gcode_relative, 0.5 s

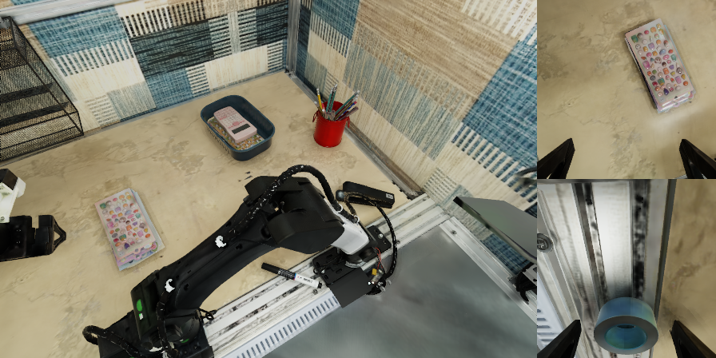R 20 101 18, 0 -1 -100, 100 -5 0, 84. L 267 279 204, 38 -15 -91, -35 -94 1, 94. Camera -136 7 701, 51 -28 -81, -49 -87 0

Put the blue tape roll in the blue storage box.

T1 G91 G1 X0.0 Y0.2 Z0.4 A0.1 B0.0 C-0.2 S43.9
